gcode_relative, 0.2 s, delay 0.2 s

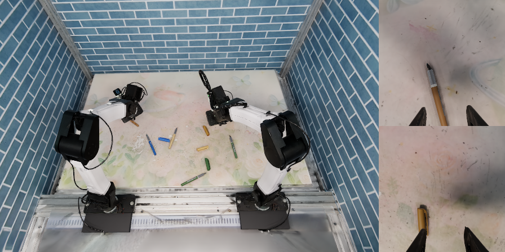R 368 -141 85, 44 12 -89, 27 -96 0, 41. L 420 271 76, 51 31 -80, 58 -81 6, 43. Camera -182 -33 898, 53 1 -85, -1 -100 -2

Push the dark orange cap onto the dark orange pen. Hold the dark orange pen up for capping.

T1 G91 G1 X-1.0 Y5.3 Z-2.2 A0.2 B1.2 C0.4 S40.1
T2 G91 G1 X-0.1 Y-2.3 Z-0.8 A-0.6 B1.1 C1.6 S33.8
